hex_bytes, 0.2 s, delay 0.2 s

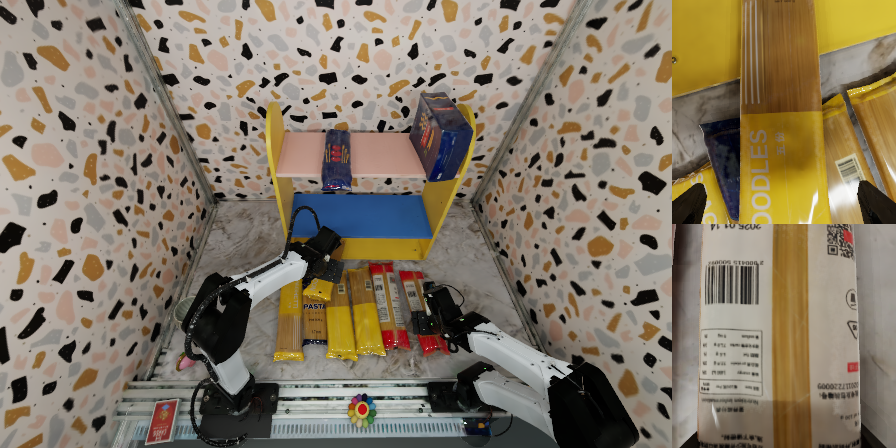R 294 865 340, -4 89 46, 100 0 9, 77. L -35 784 470, 11 90 43, 96 1 -27, 94. Camera 880, 1 76 65, 100 -1 0

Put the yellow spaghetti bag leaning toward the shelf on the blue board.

8008008008008008009C5800800800800800800007
